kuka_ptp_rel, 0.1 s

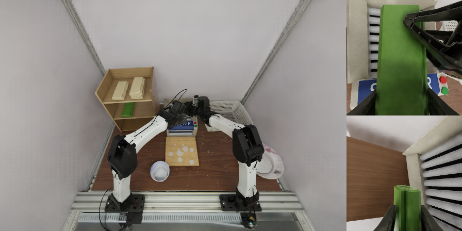R joints 21 121 91 7 -26 60, 540 -15 189, 61 71 -35, 4 -47 -88, 30. L joints -38 114 100 -37 -12 -33, 442 10 177, 61 -21 -76, -8 -97 21, 70. Camera -42 39 795, 64 1 -77, 0 -100 -1

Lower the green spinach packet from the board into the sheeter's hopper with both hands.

R: PTP_REL {A1 -0.21, A2 3.20, A3 4.28, A4 -0.15, A5 -0.25, A6 0.28}
R: GRIP(27.6)
L: PTP_REL {A1 0.99, A2 2.26, A3 2.80, A4 -0.22, A5 -0.07, A6 1.25}
L: GRIP(63.4)
